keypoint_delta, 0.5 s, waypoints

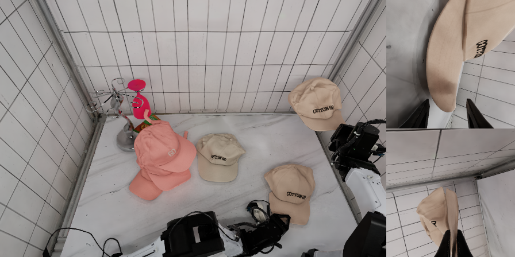R 536 638 524, 36 34 87, -18 94 -29, 7. L 337 874 272, 80 34 50, 25 -94 25, 44. Camera 903, 0 77 64, 100 0 0

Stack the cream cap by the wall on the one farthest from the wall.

R492492482500509498502496501 L463482478498499506489507512
